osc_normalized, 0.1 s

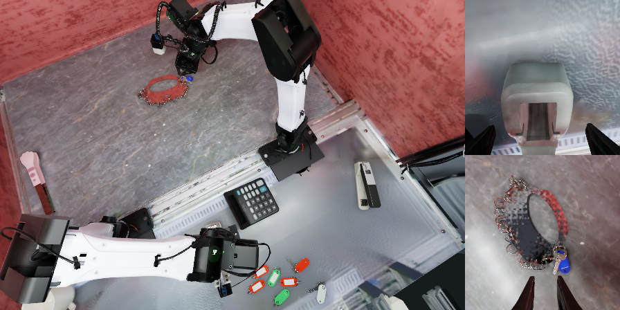R 387 -98 100, 30 43 -85, 82 -57 -1, 20. L -163 51 50, 3 2 -100, 19 98 3, 90. Camera -142 -30 714, 27 -12 -95, -47 -88 -2

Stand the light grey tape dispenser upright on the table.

[0.000, 0.000, 0.000, 0.000, 0.000, 0.000, 0.58, 0.002, 0.001, -0.019, 0.005, 0.002, -0.001, -0.85]
